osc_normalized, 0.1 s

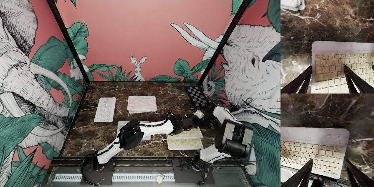R 226 -355 63, 0 22 -98, 5 -98 -22, 74. L 222 -177 67, 45 -15 -88, 6 -98 20, 78. Camera -132 60 869, 64 -1 -77, 0 -100 1

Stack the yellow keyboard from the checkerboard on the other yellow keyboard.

[-0.061, 0.004, 0.000, 0.006, 0.004, -0.013, -0.63, -0.063, 0.011, -0.008, 0.014, 0.007, -0.005, -0.70]
